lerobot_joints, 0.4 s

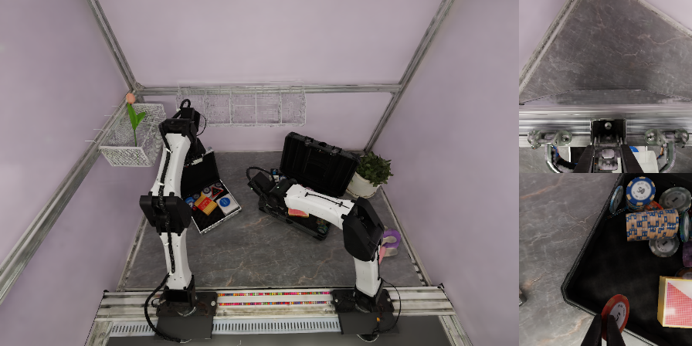R joints 50 114 93 -47 26 49, 358 -3 124, 54 -3 -84, -9 -100 -2, 5. L joints -4 123 140 -86 -14 -34, 468 322 257, 35 23 -91, 55 -83 0, 23. Camera -118 56 879, 63 -1 -78, -2 -100 0
{"right_j1.pos": 49.6, "right_j2.pos": 114.4, "right_j3.pos": 92.8, "right_j4.pos": -46.8, "right_j5.pos": 25.8, "right_j6.pos": 48.7, "right_grip.pos": 5, "left_j1.pos": -3.7, "left_j2.pos": 122.8, "left_j3.pos": 139.6, "left_j4.pos": -85.8, "left_j5.pos": -14.4, "left_j6.pos": -34.1, "left_grip.pos": 24}

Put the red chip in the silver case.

{"right_j1.pos": 58.3, "right_j2.pos": 124.3, "right_j3.pos": 102.6, "right_j4.pos": -33.4, "right_j5.pos": 20.3, "right_j6.pos": 14.9, "right_grip.pos": 0, "left_j1.pos": -3.7, "left_j2.pos": 122.8, "left_j3.pos": 139.6, "left_j4.pos": -85.8, "left_j5.pos": -14.4, "left_j6.pos": -34.1, "left_grip.pos": 8}
